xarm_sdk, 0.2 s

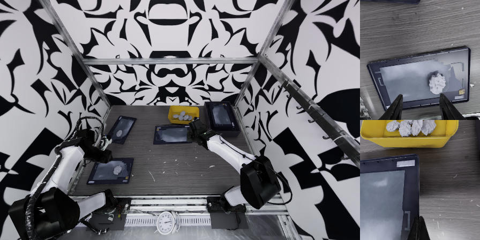R 359 -141 117, 55 15 -82, 2 -99 -17, 3. L 218 363 106, 16 -3 -99, -14 -99 0, 51. Camera -49 -55 801, 62 -1 -78, -1 -100 1
right.set_servo_cartesian([359.4, -141.2, 117.5, -168.3, -33.2, -5.5])
right.set_gripper_position(26)
left.set_servo_cartesian([218.4, 362.7, 105.5, 179.9, -9.0, -8.2])
left.set_gripper_position(455)

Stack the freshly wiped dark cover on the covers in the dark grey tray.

right.set_servo_cartesian([387.8, -177.6, 140.3, -168.2, -37.9, -23.0])
right.set_gripper_position(0)
left.set_servo_cartesian([218.4, 362.6, 105.6, 179.9, -9.0, -8.3])
left.set_gripper_position(466)
